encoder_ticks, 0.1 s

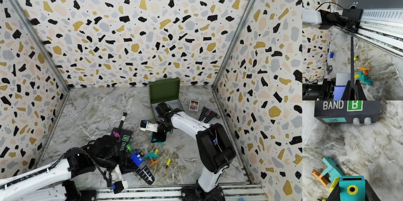R joints 28 101 67 -47 -27 -47, 268 -77 90, -6 47 -88, 97 -18 -17, 34. L joints -56 59 37 -21 32 94, 86 14 178, -9 -81 -58, -30 57 -76, 5. Camera -119 -55 884, 64 -2 -77, -3 -100 0
2371,3193,2807,1518,1738,1514,34,1414,2720,2470,1808,2412,3122,5

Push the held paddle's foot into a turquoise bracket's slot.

2366,3191,2833,1427,1639,1315,0,1414,2720,2470,1808,2412,3122,0
